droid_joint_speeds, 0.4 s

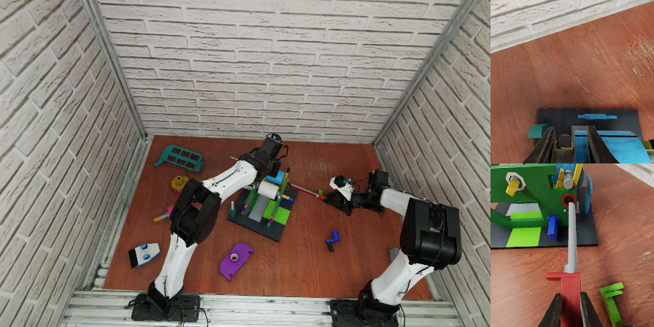R joints -12 104 57 -25 -56 -68, 369 -242 86, 34 77 -55, 91 -41 -1, 19. L joints -36 124 102 -24 -10 -9, 487 -18 138, 64 -27 -72, -39 -92 0, 32. Camera -111 93 905, 61 -2 -79, 2 -100 4

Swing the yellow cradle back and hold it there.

[0.00, 0.00, 0.00, 0.00, 0.00, 0.00, 0.93, 0.01, 0.00, 0.00, 0.01, 0.02, 0.03, 1.00]
